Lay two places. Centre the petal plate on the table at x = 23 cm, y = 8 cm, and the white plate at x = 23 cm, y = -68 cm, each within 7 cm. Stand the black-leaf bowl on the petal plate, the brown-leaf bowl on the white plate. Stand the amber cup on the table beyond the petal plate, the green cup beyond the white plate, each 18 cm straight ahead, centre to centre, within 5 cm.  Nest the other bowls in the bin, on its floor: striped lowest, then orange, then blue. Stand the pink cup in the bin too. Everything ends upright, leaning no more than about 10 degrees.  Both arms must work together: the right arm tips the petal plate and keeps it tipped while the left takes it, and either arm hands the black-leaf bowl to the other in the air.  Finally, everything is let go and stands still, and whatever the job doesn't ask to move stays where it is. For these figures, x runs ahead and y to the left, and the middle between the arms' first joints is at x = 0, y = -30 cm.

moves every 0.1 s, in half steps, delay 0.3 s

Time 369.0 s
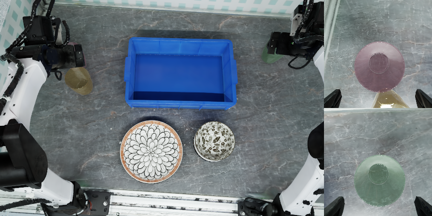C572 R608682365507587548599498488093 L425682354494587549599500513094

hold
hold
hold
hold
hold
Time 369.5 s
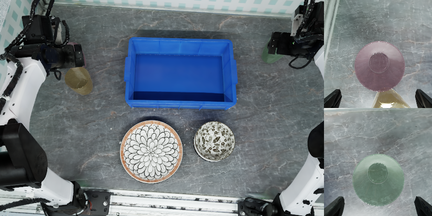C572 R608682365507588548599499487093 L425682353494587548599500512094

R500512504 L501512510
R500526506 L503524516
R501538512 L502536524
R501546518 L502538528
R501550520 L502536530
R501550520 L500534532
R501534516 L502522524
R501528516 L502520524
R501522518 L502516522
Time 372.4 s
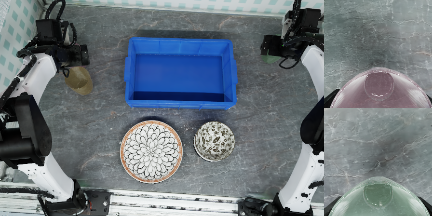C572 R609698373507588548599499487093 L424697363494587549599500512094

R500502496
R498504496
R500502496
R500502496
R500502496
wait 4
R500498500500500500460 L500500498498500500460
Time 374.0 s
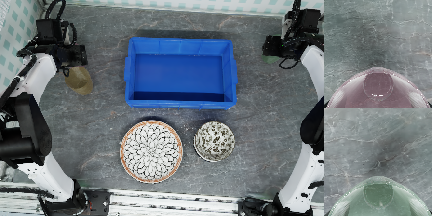C572 R609698373507588548599499487079 L424697363494587549599500512079

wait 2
L514476503
L529454508500502500490
L545430515500504500490
L554414520502506500490
L553414516
L555424506498504500490
L554432500496504502490
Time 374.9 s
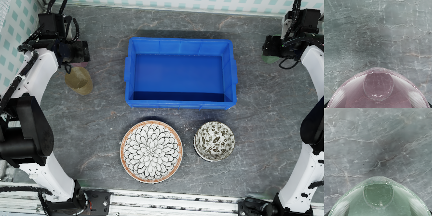C572 R609698373507588548599499487079 L428692365496587549599499510079

L558438498494506502490
L540460495494504502490
L545468491494506502490
L551474486492508503490
L565466487494510502490
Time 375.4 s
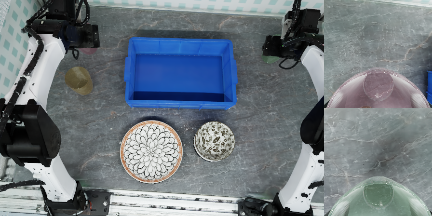C572 R609698373507588548599499487079 L441675369499586551600499504079

L554468494498508502490
R502492494 L557472488498510502490
R501484488 L559476486496512502490
R503476482 L569472485498514502490
R503476482 L553478488498512502490
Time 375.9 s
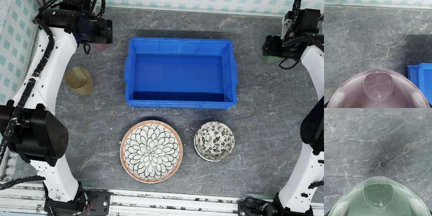C572 R609698373507588548599499487079 L453668368503587550600499497079

R504468472 L559482484498514502490
R506460464 L563484484498514502490
R507454455 L575480483498518502490
R508454469 L559484486500514502490
R508446469506500498490 L563486484500514502490
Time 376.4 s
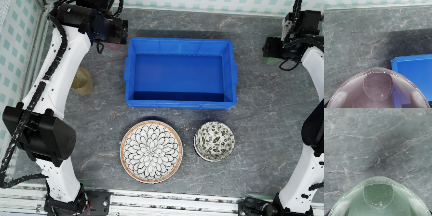C572 R609698370506588547599500487079 L465664366507587549599499487079

R508442465508498497490 L565490481500516502490
R507438455508498497490 L577486481500518502490
R508440471510498497490 L559490486500514502490
R510440475512498497490 L563496486500514502490
R508446469510496497490 L565504483500514502490
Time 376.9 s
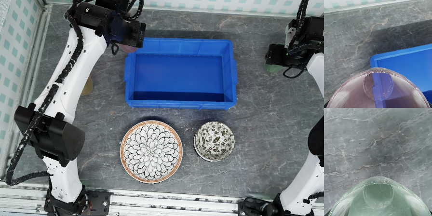C572 R610696361506590543599500486079 L479661362512587547597499477079

R507448457508496497490 L577506483500516502490
R506448472510496497490 L559504488500512500490
R506448472510496497490 L563508488502512500490
R504452468510496497490 L563516488502512500490
R505456456508496497490 L575522489502512500490
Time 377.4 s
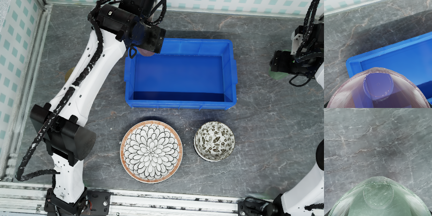C572 R611691352506590543599500485079 L494661359517588545594499466079

R506456470510496495490 L562518496504510500490
R504460472510496495490 L566522499506508498490
R502468468510496495490 L564524502506508498490
R503476456508496497490 L572530503508508497490
R504474472510496497490 L556528504506506498490
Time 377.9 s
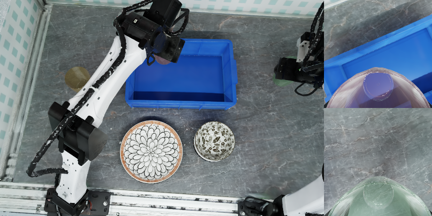C572 R612687344506590544599501485079 L507666355520589541590499457079

R507482487512496497490 L560532504506504498490
R508494497514496495490 L560534504508504497490
R508510493512496495490 L567546505508504497490
R508500499512496495490 L554536504508504497490
R509494509514496495490 L554544502506504498490
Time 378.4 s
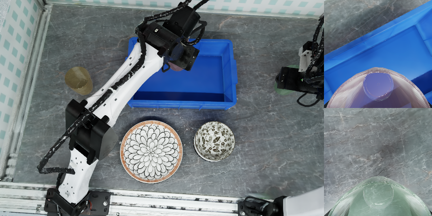C572 R612688336506590543599501485079 L518674353523589540588499452079

R509490517516496495490 L552546504506502498490
R509496515514496497490 L552554504506502498490
R507492514512496497490 L542548503
R507494514512498497490 L536540502504502500490
R507498514510496495490 L530532504
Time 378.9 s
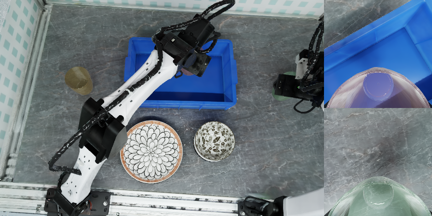C572 R612694333506590543599500485079 L529681352525588540586499448079

R505502510508496497490 L526530506
R507500510508496497490 L526528504504500500490
R507498512508498497490 L522516506
R505500510508498497490 L519508509506500498490
R505500512508498497490 L517504511508500495490
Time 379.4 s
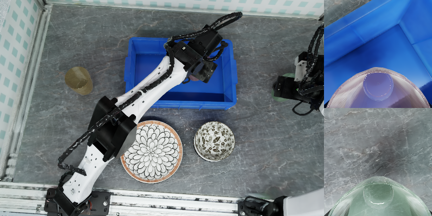C572 R613696333506589545599501486079 L535690350525589539585499447079

R505502510506498498490 L519504511508500495490
R505502512506498498490 L519508509508500497490
R505504512506498498490 L516516503
R505506510504498498490 L512520503
R505504508 L508516503
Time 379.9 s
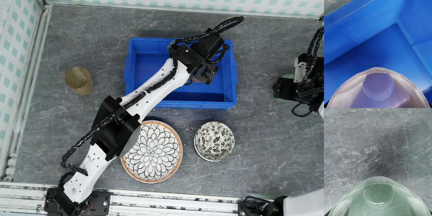C572 R613697333506589546599501486079 L537692351526588540584499446079

R505502510 L504514504
R505502508 L502514502
R505502508 L502514502
R505502510 L502514502
R505502508 L502512502
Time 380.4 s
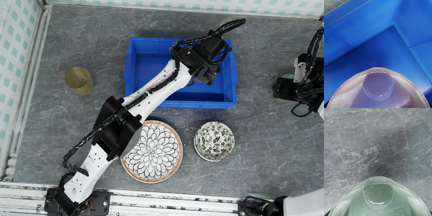C572 R613698333506588546599500486079 L539693351527587540584499445079

R502500506 L502508500
L500506500
hold
hold
hold
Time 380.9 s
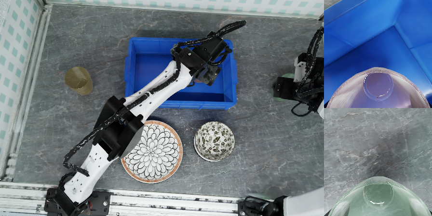C572 R614698334507588547599500486079 L539695351526587542584500446079

L498502498
R500498500500500500515 L496500496498500500514
R500496500500500500515 L496500496498500500514
R497472484500498500514 L491482489498500500513
R494448470 L489458483
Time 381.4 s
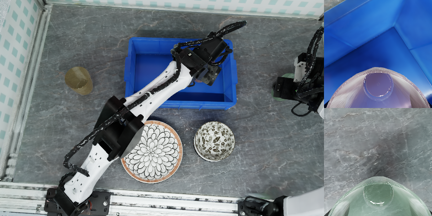C572 R614698334507588547599500486079 L539695351526587542584501446079

R486410447500496498500 L480428473
R479378429502494496500 L473398464
R464368414500488494500 L467366458504502494500
R451376405495482490500 L463350454505502492500
R436412412491476489500 L449380461504500494500
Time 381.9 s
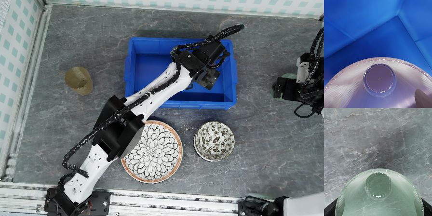C572 R613692331507587548599499488092 L537697348524589539584501446092

R426440419489472485500 L440420466502498498500
R425462425487470483500 L432454473498496500500
R452480441489480485500 L449470483
R454484445491482485500 L446466496502494496500
R448486443491480483500 L440460500506492494500
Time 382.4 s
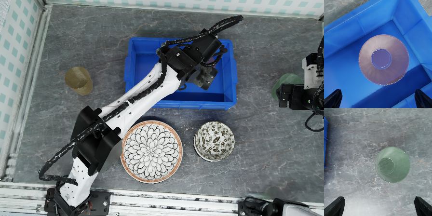C572 R603670319505585552600494501092 L530679341526587541584501446092

R432484439493476480500 L432456497506492494500
R448488445493480482500 L452448503507494491500
R454492445493484482500 L454448507509494491500
R452496445491484481500 L450458503509494491500
R440494442492478478500 L436466496508492493500
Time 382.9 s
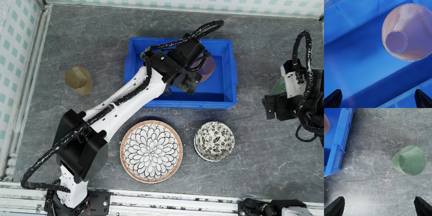C572 R589665312502585552597486519092 L518681338520590539587501451092

R455494451495484482500 L450462501508494493500
R463490452497488482500 L452456505509494491500
R457488451497488482500 L452458503509494491500
R442486448499484480500 L438464498508492493500
R459482457499490484500 L452462501508494493500
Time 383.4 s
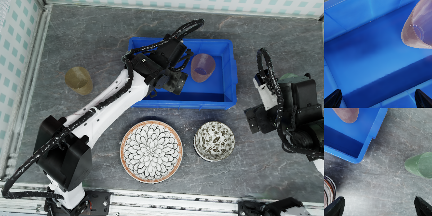C572 R575664306501586550590478537092 L507681338519589541590501456092

R465482460501492484500 L452462503508494493500
R463488458503490482500 L450464499508494493500
R449494451501484480500 L438470496506492496500
R463498462501490484500 L452468497506494496500
R468500466501492482500 L454466499508496493500
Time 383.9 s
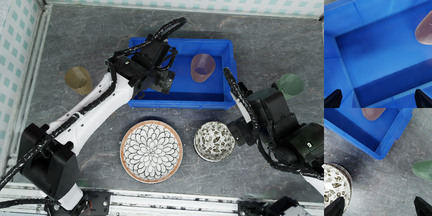C572 R562663298500587550582471550092 L497680337516589543593501462092

R465504462503490482500 L452470497508496493500
R451506453503484480500 L437472494506492496500
R465502464503490484500 L452470499506494496500
R470504466503492484500 L454470499508494495500
R465506464505490482500 L452474495506494496500
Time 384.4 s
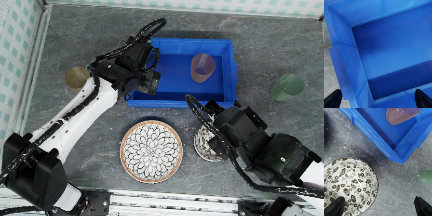C572 R549665290499587549569465563092 L485680336513589544595501469092

R455512455505484480500 L439478492506492496500
R469508464505488484500 L454474497506496496500
R474508468505490484500 L454474497506496496500
R468508466507488483500 L452476495506496496500
R455516459507484481500 L439480492506492496500
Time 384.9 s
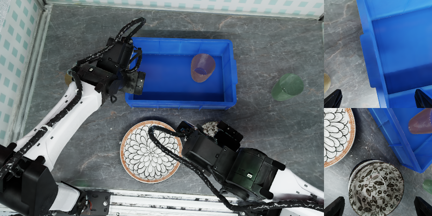C572 R536669282499588548556461573092 L474680335509589545597502477092

R470512466507488483500 L453478493506494496500
R472512470507490483500 L456476495508494495500
R466510470509488485500 L454478495508494495500
R453516463509482483500 L441482492506492496500
R468514468507486485500 L456480497506494496500
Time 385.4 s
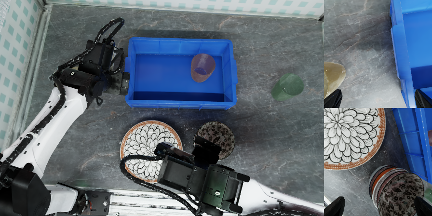C572 R526674274499588547542458580092 L463680334506589546599502484092

R468514470507486485500 L458480497506496496500
R462514471509486487500 L456482495506494496500
R451520463509482485500 L443484492506492498500
R464516468509484487500 L455480493508494497500
R466516470509484485500 L460480495508496497500
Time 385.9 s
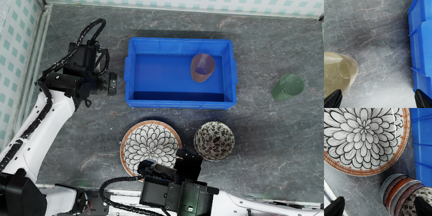C572 R516680266500588547528455585092 L453681333503589546600501492092

R466514472509484487500 L462482495508496497500
R462516471509482485500 L458484497506494496500
R470518470509482485500 L462484497506496498500
R478512477509484485500 L472482498508498497500
R485506485509488487500 L480482497508500497500
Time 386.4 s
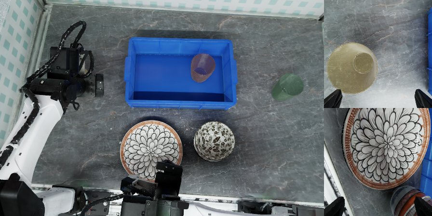C572 R505686258499588547515454587092 L442682331498589546600502500092

R489502489509490489500 L484480497508500497500
R493500492509492489500 L486478501508500497500
R498500494509492489500 L488480501506500498500
R500498494507492489500 L490480501506500498500
R502498494507492489500 L490480501506502498500
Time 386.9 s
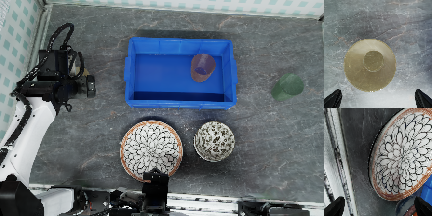C572 R499690253499588547506454588092 L436683330496588546600502505092

R499498492509492489500 L490482499506502498500
R502498494509494489500 L490482499506502498500
R506498496507496491500 L494480500506502496500
R512494501507496491500 L498478502508502495500
R514492503507498491500 L502478502508504497500
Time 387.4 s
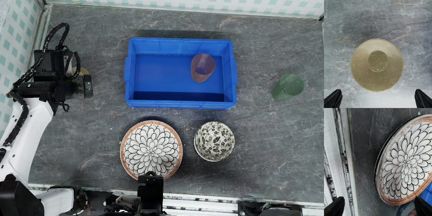C572 R496692251499588547502453588092 L434683329495589546600502507092

R514492503507498491500 L502478502508504497500
R514492503507498491500 L502478502506504498500
R514492503507498491500 L502478502506504498500
R512494503508498493500 L502482502506504498500
R510496503506500496500 L500486502
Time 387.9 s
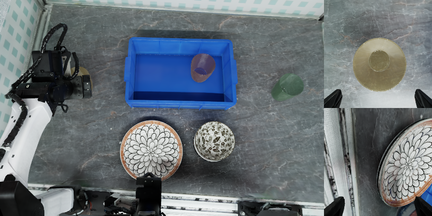C572 R495692251499588547500453588092 L433683329495588547600501507092

R506498504 L500492502
R504500502
hold
hold
hold
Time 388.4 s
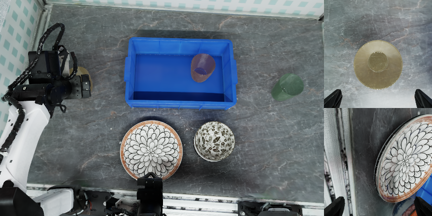C572 R497691251501587550498450587092 L433681329497587549600500506092

R496506500498500500460 L499510508
R494510500498500500460 L499520514
R492516503498500500460 L497532520
R492518507500500502467 L498544524
R491518509498500504476 L498552524
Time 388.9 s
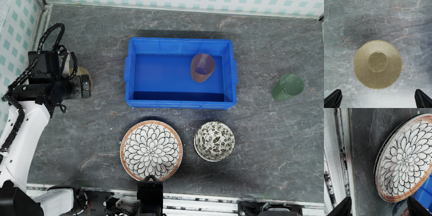C572 R497691251501586550498450586064 L433681330498587549600500505092

R493518511498500504492 L500554522
R497524510 L499554520
R501526514 L499554520
R501526514 L499552518
R501526514 L499548516
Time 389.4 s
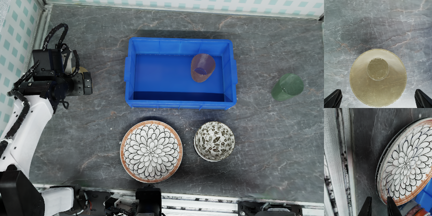C572 R495693251500586550498450586020 L433686334497587550600500505092

R501524512 L499544512
R501520508 L499534508
R501518508 L500534506
R503518508 L500536504
R503520510 L500540504
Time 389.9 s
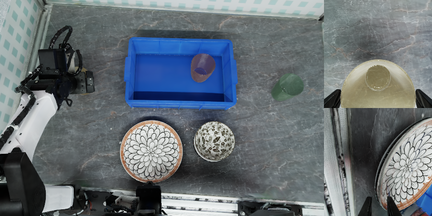C572 R495695253500586550498450586020 L433691338497586550600500505092

R505520510 L500542504
R503520510 L500538500
R503518508 L500532498
R502516506 L500528494
R504514506 L502526494
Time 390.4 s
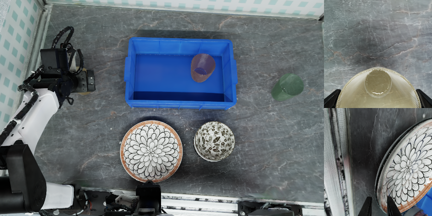C572 R495696253500586550498450586020 L433694340497586551600500505092

R504512506 L501528492494498500500
R504510504 L501528492494498500500
R500506502 L501524492494498500500
R500504498 L500514496
hold
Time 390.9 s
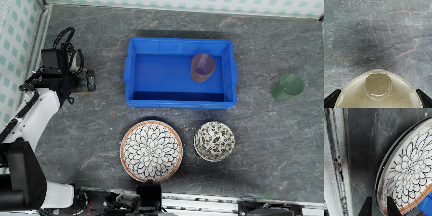C572 R496698254500586550498450586020 L432695340497586551600500505092

hold
hold
hold
hold
R502502502 L500500498500500500460
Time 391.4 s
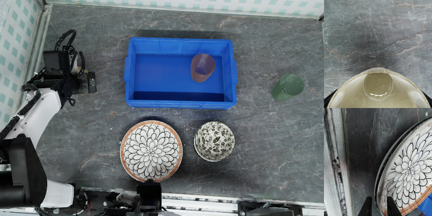C572 R496698254500587550498450587020 L433697339497587549600500505092

R502504504 L500500498500500500460
R502504504 L500500498500500500460
L500500498500500500460
L500500498500500500460
hold
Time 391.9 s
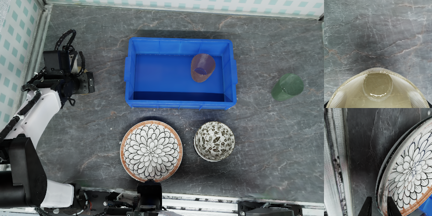C572 R496699254501587550498450587020 L433697339497587549600500506079

hold
R500498500502500500480
R500498500500500500480
R500498500500500500494
hold
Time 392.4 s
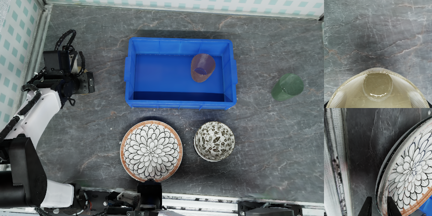C572 R496699255500587550498450587013 L433697339497587549600500506079

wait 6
R500490496492500501497 L494486506
R500480496484500499497 L489470513
R500472494476500500497 L476458524
R500464494472500500497 L462448537
R500468494476500502497 L465450541
R500464494476500504497 L469470538
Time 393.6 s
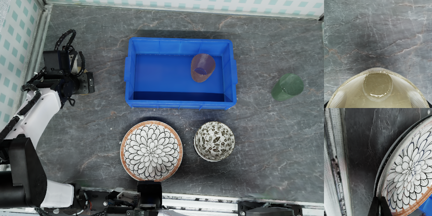C572 R496698255501588548498452588003 L432697339497588548600500506079

R500460494474500504497 L474488530502506498490
R498460496478500506497 L478494528502506498490
R498458498480500505497 L486496527504506500490
R498460498482500505497 L494496528508506499490
R498458500484500507497 L498498530508506499490
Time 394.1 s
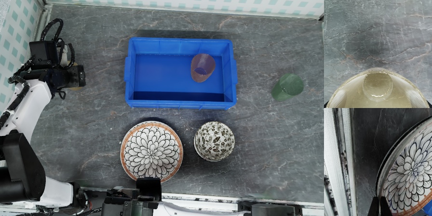C572 R496696254503594535497465594004 L425693342496588547600500508079

R498460500484502507497 L496498530510504499490
R500460498484502507497 L496502528510504499490
R500456498482502505497 L496504526510504499490
R500456498482502505497 L498510522508504499490
R500458496484500505497 L497510520506504500490
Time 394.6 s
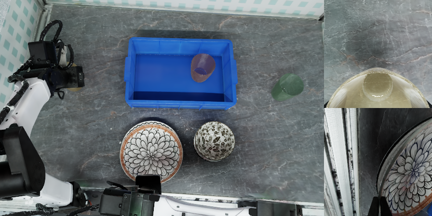C572 R496693253503596526497474597004 L424696343496589546600500508079

R502466496490500505497 L497504520506504500490
R502470498494500504497 L497500518506502500490
R500472498 L497500516
R498472498496500506497 L497500516
R498474498498500506497 L499500514
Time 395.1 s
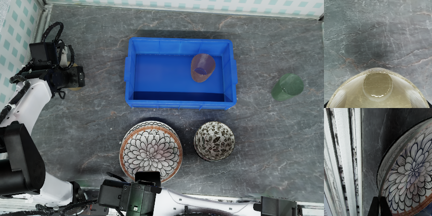C572 R496691253503598518498482598004 L424697344496588547600501507079

R498474498498500506497 L499500510
R498474498 L500500506
R498476498
R498480500
R496484504
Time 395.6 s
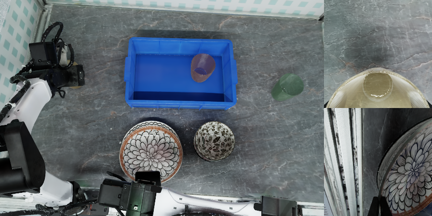C572 R496690253503599517498483599004 L424697346497587549600500507079

R497488510506502504497
R495492512508502503497
R495492512508502503497
R495494510508500501497
R495496510506500502497
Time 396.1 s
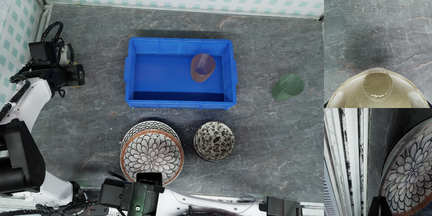C572 R497688251502599513498487599004 L424697346497587549600500506079

R497498508
R498502506
R498502504
hold
hold
